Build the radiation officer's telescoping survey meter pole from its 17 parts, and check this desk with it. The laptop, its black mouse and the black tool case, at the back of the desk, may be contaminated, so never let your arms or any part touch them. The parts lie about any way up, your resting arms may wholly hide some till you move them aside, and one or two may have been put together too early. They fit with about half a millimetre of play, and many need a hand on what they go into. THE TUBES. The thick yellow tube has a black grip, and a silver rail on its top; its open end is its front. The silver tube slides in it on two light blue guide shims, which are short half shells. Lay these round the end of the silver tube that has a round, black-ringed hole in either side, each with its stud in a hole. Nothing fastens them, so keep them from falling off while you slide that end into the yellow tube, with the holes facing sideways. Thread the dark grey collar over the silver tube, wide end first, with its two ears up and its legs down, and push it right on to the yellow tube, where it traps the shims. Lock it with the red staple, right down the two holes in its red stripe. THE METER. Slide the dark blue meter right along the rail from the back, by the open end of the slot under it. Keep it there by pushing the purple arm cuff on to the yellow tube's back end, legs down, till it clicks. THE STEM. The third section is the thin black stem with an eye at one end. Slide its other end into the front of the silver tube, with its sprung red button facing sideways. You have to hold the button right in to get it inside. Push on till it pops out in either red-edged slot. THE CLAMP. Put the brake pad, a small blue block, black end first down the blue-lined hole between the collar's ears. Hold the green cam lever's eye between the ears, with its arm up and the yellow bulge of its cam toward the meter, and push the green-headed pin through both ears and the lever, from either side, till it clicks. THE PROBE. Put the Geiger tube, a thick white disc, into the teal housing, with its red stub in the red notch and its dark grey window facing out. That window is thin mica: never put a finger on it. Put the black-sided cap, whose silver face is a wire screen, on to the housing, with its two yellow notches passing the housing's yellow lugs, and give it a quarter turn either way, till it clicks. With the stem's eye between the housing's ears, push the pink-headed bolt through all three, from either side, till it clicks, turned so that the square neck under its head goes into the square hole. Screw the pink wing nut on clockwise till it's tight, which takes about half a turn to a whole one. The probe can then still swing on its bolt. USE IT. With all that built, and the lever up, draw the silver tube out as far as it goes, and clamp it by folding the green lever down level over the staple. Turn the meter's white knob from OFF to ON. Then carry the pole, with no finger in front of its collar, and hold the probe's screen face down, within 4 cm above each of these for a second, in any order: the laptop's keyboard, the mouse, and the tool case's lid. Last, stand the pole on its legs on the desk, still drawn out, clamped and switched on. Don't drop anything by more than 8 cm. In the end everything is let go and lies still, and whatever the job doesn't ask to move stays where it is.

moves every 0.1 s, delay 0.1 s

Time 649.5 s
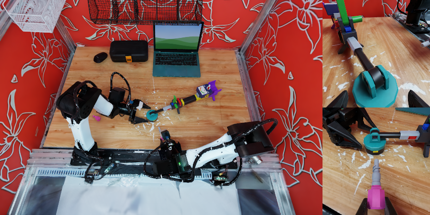C563 R506703310468553578592499539020 L490709344596523484483503401078

L505505504501497502500
L503505504500497502500
L503506504500497503500
L503506504500497503500
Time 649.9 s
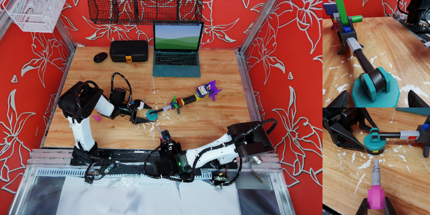C563 R506703310468553578592499539020 L491709344596523485483504401078

L503506504500497503500
L502505503
L502503502
hold
